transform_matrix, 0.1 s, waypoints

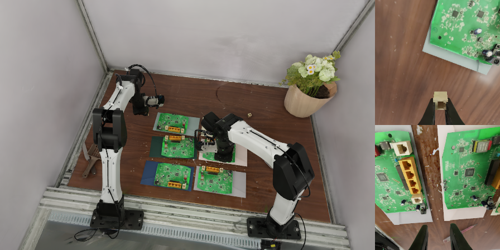R 254 -112 88, 1 -16 -99, 98 -18 4, 28. L 483 262 54, 10 -16 -98, -97 -24 -5, 15. Camera -149 36 959, 54 2 -84, 5 -100 2
right matrix: 0.184 0.983 0.013 0.254 0.970 -0.179 -0.163 -0.112 -0.158 0.042 -0.986 0.088; gripper: 0.028
left matrix: 0.225 -0.970 0.095 0.483 -0.957 -0.238 -0.164 0.262 0.182 -0.054 -0.982 0.054; gripper: 0.015

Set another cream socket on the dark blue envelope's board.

right matrix: 0.313 0.949 0.020 0.285 0.940 -0.307 -0.152 -0.136 -0.138 0.066 -0.988 0.098
left matrix: 0.240 -0.962 0.128 0.442 -0.952 -0.260 -0.165 0.248 0.192 -0.083 -0.978 0.085; gripper: 0.012
